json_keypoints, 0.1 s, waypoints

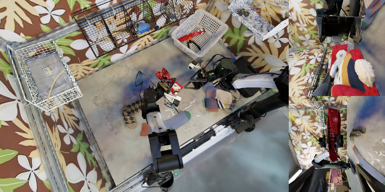R 321 -51 190, 18 98 -3, -5 -3 -100, 94. L 372 16 195, 16 -99 -3, -7 2 -100, 25. Camera 207 288 856, 25 -14 -96, -50 -87 0
{"right": {"points": [298.8, -168.8, 194.6, 323.3, -49.4, 247.5, 317.8, -52.4, 133.4]}, "left": {"points": [352.8, 134.4, 198.7, 370.5, 16.5, 172.4, 373.6, 15.6, 217.2]}}

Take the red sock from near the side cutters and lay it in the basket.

{"right": {"points": [293.6, -168.9, 197.5, 313.0, -49.5, 252.8, 310.2, -51.1, 138.1]}, "left": {"points": [352.0, 133.3, 197.7, 368.3, 14.6, 179.1, 369.0, 14.3, 213.5]}}
